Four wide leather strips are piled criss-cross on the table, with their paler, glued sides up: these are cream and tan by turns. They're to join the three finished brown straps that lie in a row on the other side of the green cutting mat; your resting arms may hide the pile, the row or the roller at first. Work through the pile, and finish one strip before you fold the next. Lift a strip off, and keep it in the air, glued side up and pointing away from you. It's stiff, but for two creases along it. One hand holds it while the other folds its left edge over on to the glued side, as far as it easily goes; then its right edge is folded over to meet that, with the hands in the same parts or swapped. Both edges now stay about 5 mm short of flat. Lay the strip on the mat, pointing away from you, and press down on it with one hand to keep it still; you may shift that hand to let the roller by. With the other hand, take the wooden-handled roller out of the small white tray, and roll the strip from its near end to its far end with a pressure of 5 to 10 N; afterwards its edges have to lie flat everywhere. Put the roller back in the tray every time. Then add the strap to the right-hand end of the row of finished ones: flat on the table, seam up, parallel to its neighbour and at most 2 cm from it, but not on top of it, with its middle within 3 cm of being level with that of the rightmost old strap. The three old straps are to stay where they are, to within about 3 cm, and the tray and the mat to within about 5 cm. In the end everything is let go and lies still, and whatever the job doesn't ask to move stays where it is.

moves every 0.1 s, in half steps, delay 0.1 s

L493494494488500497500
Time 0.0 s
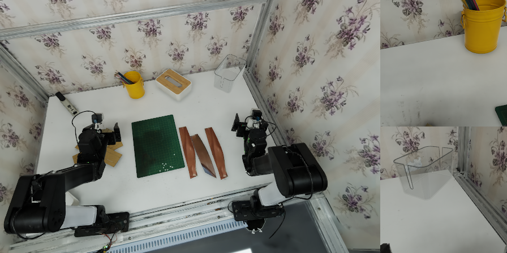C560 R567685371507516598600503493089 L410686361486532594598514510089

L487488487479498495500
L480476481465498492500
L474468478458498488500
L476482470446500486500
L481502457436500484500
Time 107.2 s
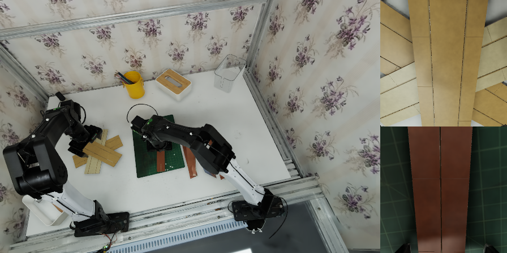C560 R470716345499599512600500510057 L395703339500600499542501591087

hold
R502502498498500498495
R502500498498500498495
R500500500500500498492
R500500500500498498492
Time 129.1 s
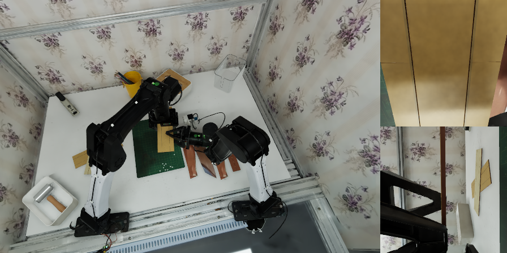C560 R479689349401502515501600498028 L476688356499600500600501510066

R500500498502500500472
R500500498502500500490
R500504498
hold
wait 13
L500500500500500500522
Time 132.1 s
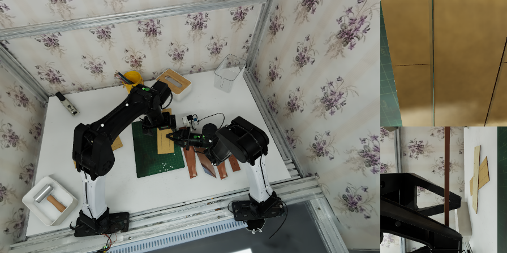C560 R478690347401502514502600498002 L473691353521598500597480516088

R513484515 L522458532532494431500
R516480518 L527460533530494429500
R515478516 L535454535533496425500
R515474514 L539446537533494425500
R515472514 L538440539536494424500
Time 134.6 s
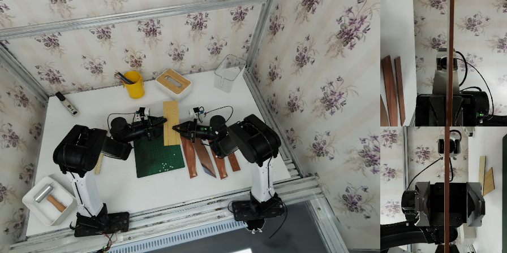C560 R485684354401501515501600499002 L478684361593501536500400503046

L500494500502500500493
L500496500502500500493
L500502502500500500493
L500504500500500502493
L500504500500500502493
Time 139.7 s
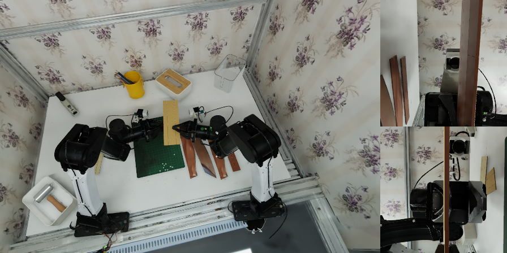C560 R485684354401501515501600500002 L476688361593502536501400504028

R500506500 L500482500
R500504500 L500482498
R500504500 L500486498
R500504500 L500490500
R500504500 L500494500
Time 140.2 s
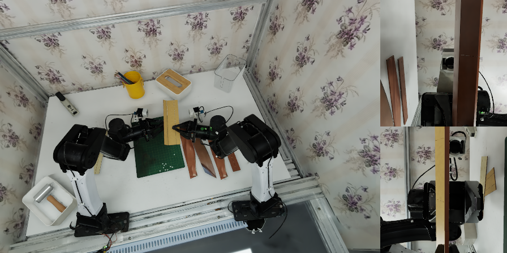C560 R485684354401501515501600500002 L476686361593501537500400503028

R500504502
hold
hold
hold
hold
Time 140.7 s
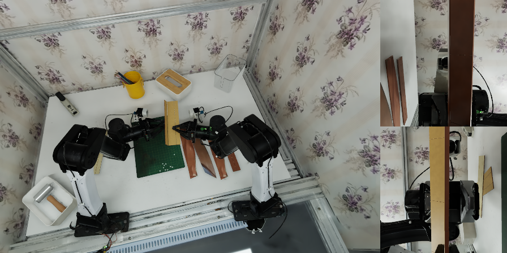C560 R485685354401502515502600498002 L476686361593501537500400502028

hold
R500496500
R500496500
R500496500
R500496500
R500496500
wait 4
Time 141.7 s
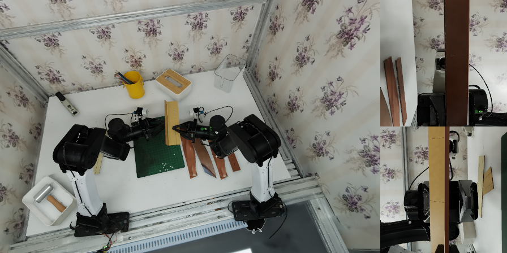C560 R485685354401502515502600498002 L476685361593500537500400501028

hold
hold
hold
hold
hold
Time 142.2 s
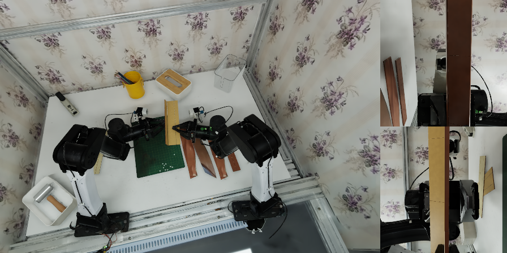C560 R485684354401501515501600499002 L476685361593500537500400501028

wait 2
L506500499
L512496501
L516498500
L518498500498500502500
L520502502495500503500
L520504502493500503500
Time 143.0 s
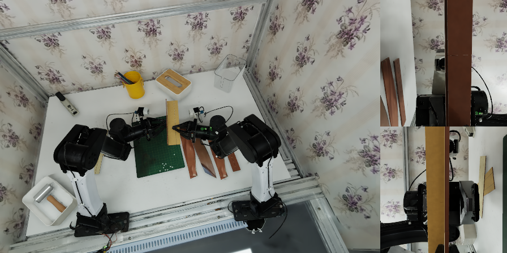C560 R485684354401501515501600499002 L478685361593501537500400501028

L520510502491500502500
L518514502489500504500
L516520500487500505500
L517526498483502504500
L513530497482502506500
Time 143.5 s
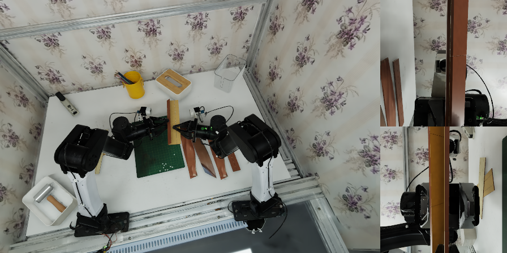C560 R486684354401501516501600499002 L481685362593502537501400504028

L511534496480502506500
L509534498482500506500
L507532497483500504500
R500496500 L505530497485500505500
R500494500 L505528495485500505500
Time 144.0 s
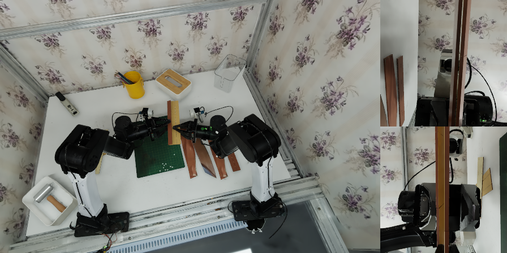C560 R486685355401502516502600498002 L482686362593505537502400509028

R500494500 L505526495487500505500
R500494500 L505526495489500504500
R500494500 L503514497496502501500
R498494500 L503504497502502500500
R498494500 L498494498509502498500
R500494500 L497486497515500497500
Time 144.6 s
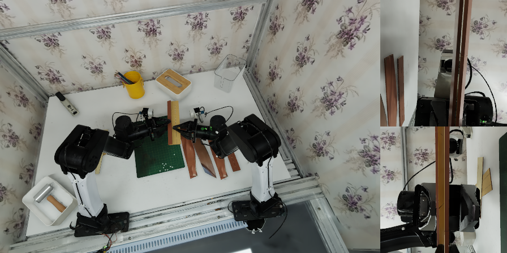C560 R486685355401502516502600498002 L482686362593505537502400509028

R500496500 L494486499515500497500
L490488498513500499500
R500504502 L490494498509500498500
R500504502 L491496496506500499500
R500504502 L493498494
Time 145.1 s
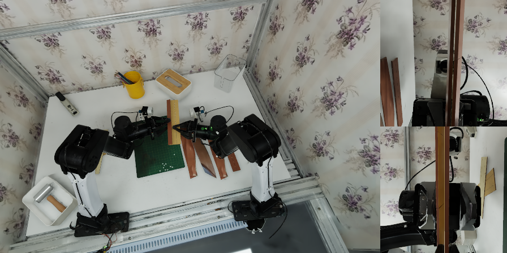C560 R486684354401500515500600500002 L482684362593502537501400504028

R500504502 L495502495
R500504500 L495502495
L495502495
L495502495
L495502497
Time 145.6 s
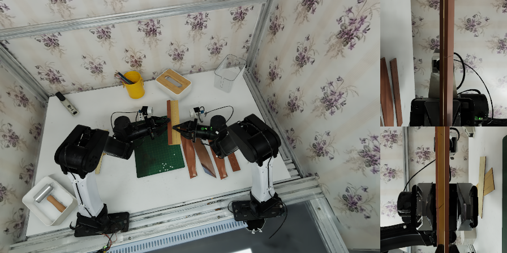C560 R486684354401501515501600499002 L482684361593501537501400503028

L496502499
hold
hold
hold
hold
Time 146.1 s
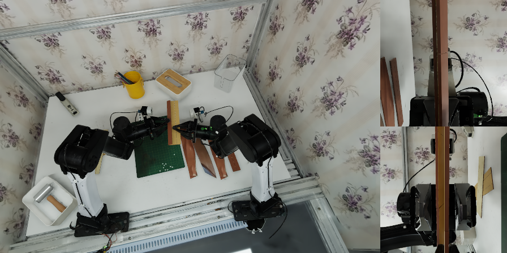C560 R486685354401502515501600498002 L481683361593501537501400501028

hold
hold
hold
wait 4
L500502500500500500472
L500502500498500500472
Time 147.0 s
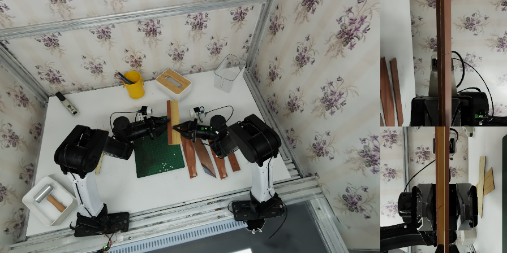C560 R486684354401501515501600499002 L481683361593501537501400501011

L500502500498500500489
hold
hold
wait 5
R500502500500500500525
R500502500500500500525
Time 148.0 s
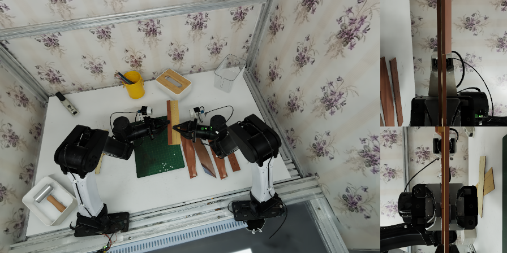C560 R486684354401501515501600499008 L481683361593501537500400502004

R500502500500500500517
hold
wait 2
R518502502
R538504504
R552502506
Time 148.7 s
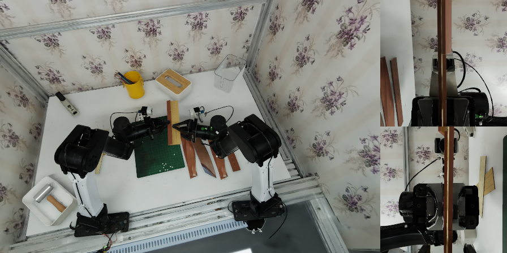C560 R487685354401502515501600498025 L481684361593501537500400502004

R561498510
R550496507
R539502501
R525516497
R517530498
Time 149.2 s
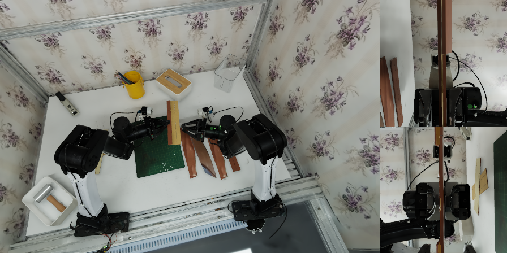C560 R496685355401501516501600499025 L481684361593501537500400502005

R508542500
R504552501
R498538502
R489526502
R483510502
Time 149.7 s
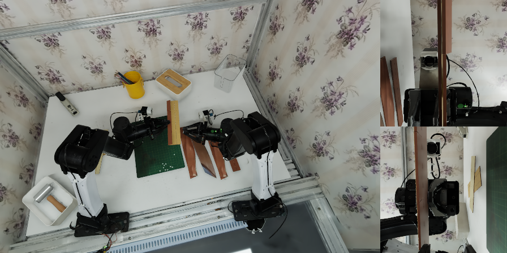C560 R496691354401501515501600499025 L481684361593501537500400502005

R477506503
R478502507
R483498513
R491500514496506499500
R495502515497506497500
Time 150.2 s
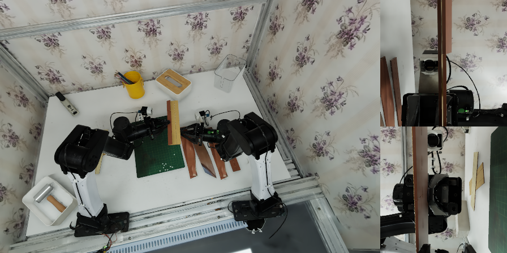C560 R492690353401500513500600500025 L481684361593501537500400502005

R496502516496506499500
R499500514
R497498514
R497498514
R498498510
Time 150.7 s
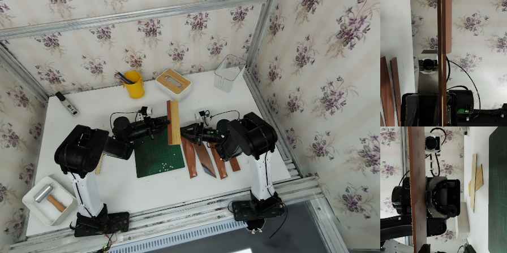C560 R492690354401501515501600499025 L481684361593501537500400502005

R499500506
hold
hold
hold
hold
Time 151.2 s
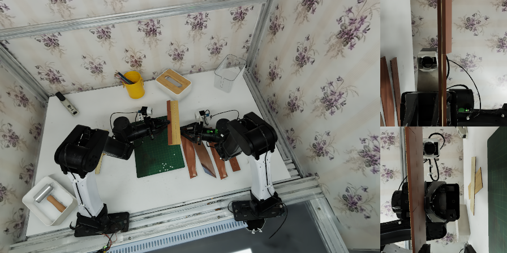C560 R492691354401501516501600498025 L481684361593501537500400502005

hold
R500488500
R500482500
R500478500
R500480500
R498484500
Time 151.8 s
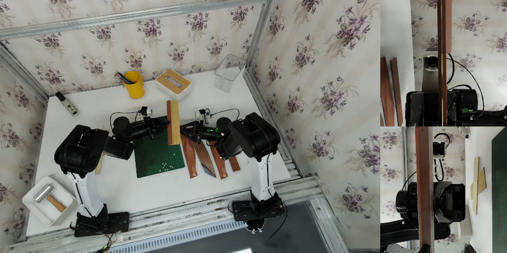C560 R492688355401501516501600498025 L481684361593501537500400502005

R498482500
R496484499
R496486499
R496488499
R496490499
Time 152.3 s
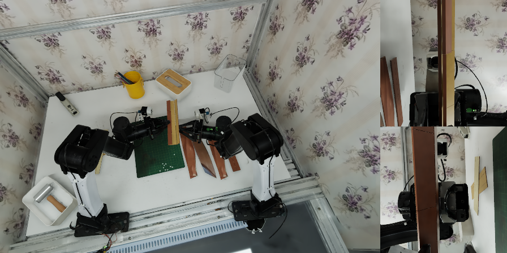C560 R491687355401502516502600496025 L481684361593501537500400502005

R496490499
R496490499
R498490500
R498490500
R498492498
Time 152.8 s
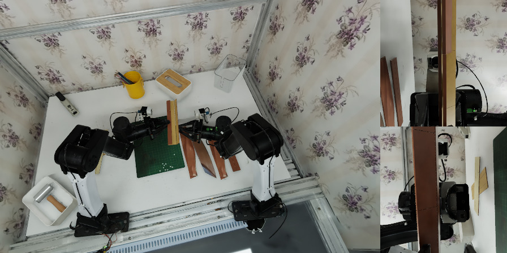C560 R491686355401502516502600497025 L481684361593501537500400502005

R498492498
R500494498
R500496500
hold
hold
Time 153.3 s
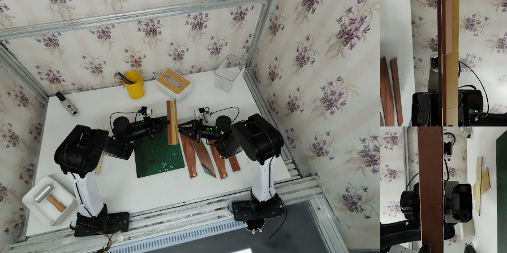C560 R491685355401501516501600498025 L481684361593501537500400502005

hold
hold
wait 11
R494502499
R486502497
R482502498
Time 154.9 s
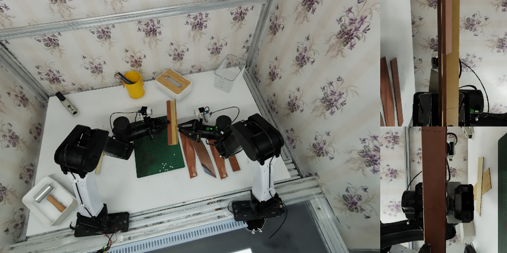C560 R491685355401501516501600499025 L481684361593501537500400502005

R478502497
R480506498497500497500
R480512498493500494500
R482518500489500493500
R484522500490502492500
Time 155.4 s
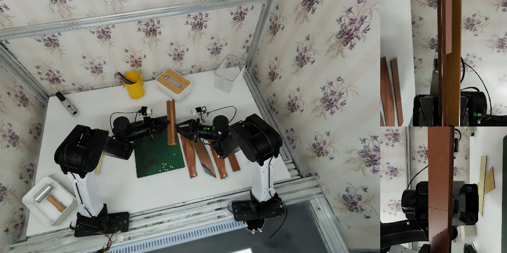C560 R487684354401501514500600499025 L481684361593501537501400502005

R486526499488502491500
R488530499486502491500
R490532500484502490500
R492534500484502488500
R494534501484504488500
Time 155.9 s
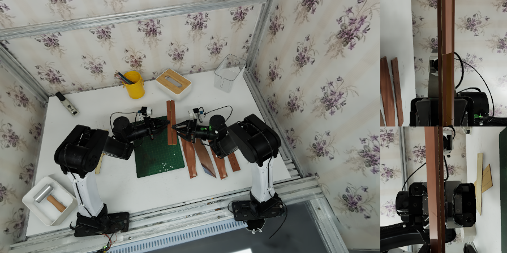C560 R485686353401504514503600495025 L481684361593502537501400503005

R496534501484504488500
R498530500486504491500
R500528500488504491500
R502524500490502492500
R502522500491502494500
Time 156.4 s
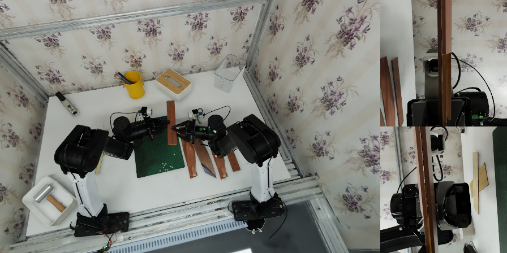C560 R484687353401506514504600492025 L481684361593502537501400503005

R502512502497502497500
R502500502502502500500
R503492503507502504500
R507484504511502507500
R510484502511502507500
R512488503507502504500
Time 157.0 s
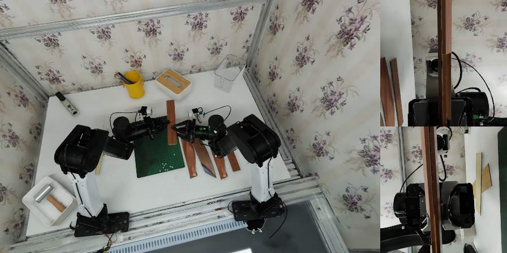C560 R484685354401502514502600497025 L481683361593501537500400502005

R512496501
R512502501
R510502500
R508502500
R508504500
R508504500
R508502500
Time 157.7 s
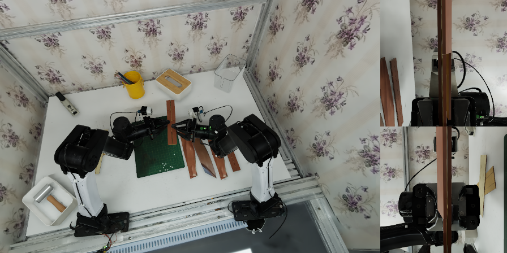C560 R485684354401501515501600498025 L481683361593501537500400502005

R504500499
hold
hold
hold
hold
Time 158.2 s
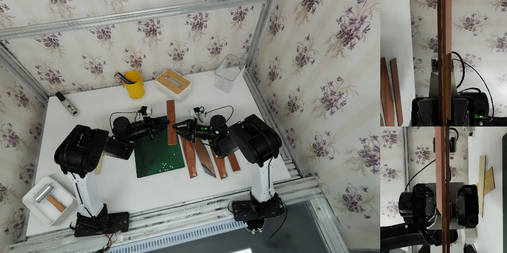C560 R486684354401502515501600498025 L481683361593501537500400502005

hold
R500502500502500500474
R500500500500500500474
R500502500500500500491
hold
hold
